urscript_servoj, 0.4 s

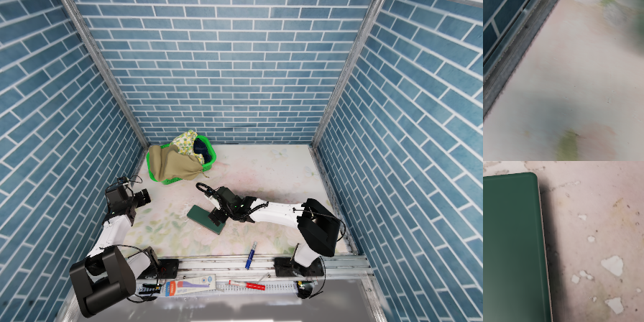R joints 59 91 56 -14 3 2, 224 47 108, 38 52 -76, 82 -57 2, 94. L joints 26 61 28 -6 2 2, 287 439 119, 71 32 -63, 40 -92 -1, 94. Camera -142 -50 879, 65 -2 -76, -2 -100 1
servoj([1.0249, 1.5879, 0.9713, -0.2426, 0.0527, 0.0290]) # right
rq_move(0) # right
servoj([0.4593, 1.0562, 0.4863, -0.1006, 0.0320, 0.0331]) # left
rq_move(0) # left

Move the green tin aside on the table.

servoj([1.0752, 1.6388, 1.0445, -0.2857, 0.0310, 0.0153]) # right
servoj([0.4880, 1.0447, 0.5243, -0.1459, 0.0475, 0.0383]) # left
